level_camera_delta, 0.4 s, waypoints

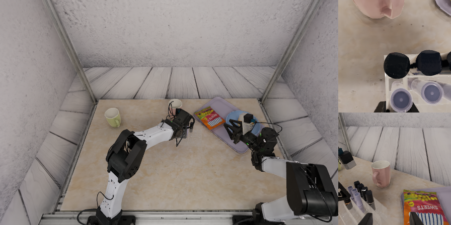R 284 681 522, -60 6 79, 80 6 60, 38. L 45 805 567, 10 81 57, 99 -2 -13, 19. Camera 887, 0 75 66, 100 0 0

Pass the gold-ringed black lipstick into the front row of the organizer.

R500500500500499500501 L501503500501501499515
